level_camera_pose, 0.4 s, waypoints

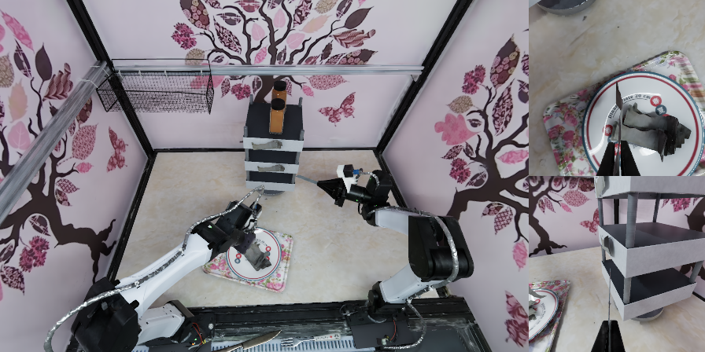R 215 672 507, -92 8 37, 37 1 93, 2. L -47 748 349, 27 86 44, 80 6 -60, 5. Camera 870, 2 78 63, 100 -2 0
R554668377408508537537501593002 L488687337527586544580506440005

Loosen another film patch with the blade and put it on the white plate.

R551667380408508539539503592000 L487692329522595523574500432000
